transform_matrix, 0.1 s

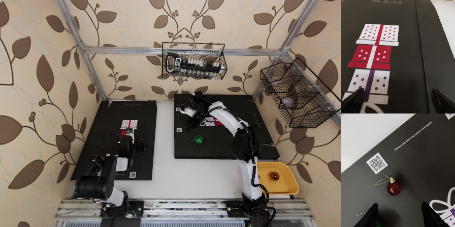R 435 -62 116, 17 25 -95, 80 -61 -1, 60. L 355 295 45, 82 2 -58, 4 -100 2, 93. Camera -123 79 885, 64 -1 -77, -1 -100 1
right matrix: 0.581 0.795 0.172 0.435 0.757 -0.606 0.246 -0.062 0.300 -0.013 -0.954 0.116; gripper: 0.060
left matrix: 0.574 0.044 0.818 0.355 0.042 -0.999 0.024 0.295 0.818 0.020 -0.575 0.045; gripper: 0.093

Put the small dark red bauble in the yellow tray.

right matrix: 0.565 0.810 0.158 0.435 0.775 -0.586 0.235 -0.058 0.283 -0.010 -0.959 0.110; gripper: 0.059
left matrix: 0.574 0.044 0.818 0.355 0.042 -0.999 0.025 0.295 0.818 0.020 -0.575 0.045
